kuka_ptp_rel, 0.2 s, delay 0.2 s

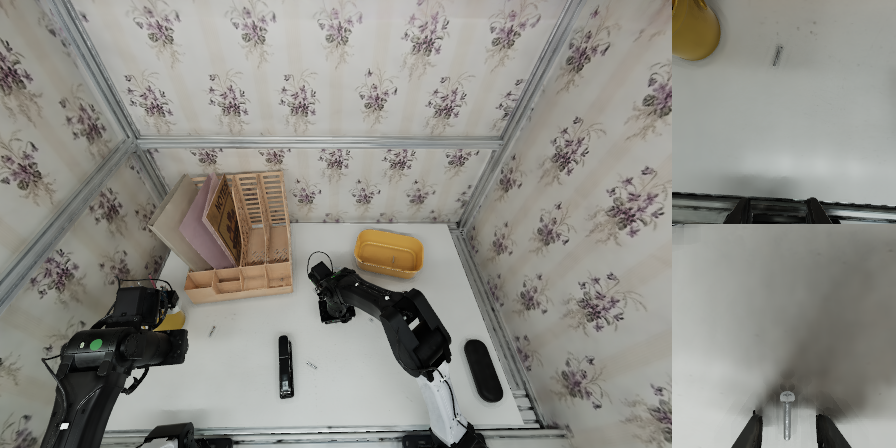R joints 36 126 90 -52 2 28, 337 -49 14, 9 0 -100, 16 -99 1, 28. L joints 4 56 64 -79 1 0, 181 314 211, 33 3 -94, 7 -100 -1, 28. Camera -63 -26 883, 68 -3 -73, -2 -100 2

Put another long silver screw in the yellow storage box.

R: PTP_REL {A1 -0.02, A2 -0.05, A3 -0.15, A4 0.16, A5 0.00, A6 -0.03}
R: GRIP(17.5)
